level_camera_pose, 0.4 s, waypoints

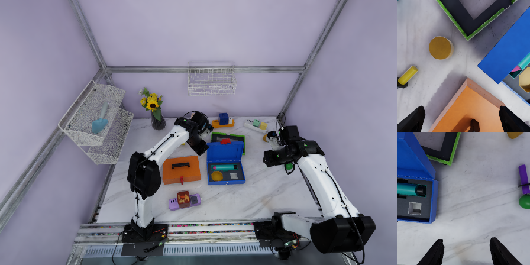R 341 675 398, -6 92 38, 99 -1 17, 55. L -5 711 499, 17 95 27, 66 9 -74, 85. Camera 874, 0 77 64, 100 0 0
R585669350494592538599499517055 L499678375517595527566509426085

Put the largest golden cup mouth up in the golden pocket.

R585669350494592538599499517056 L494691396524587543586502449086
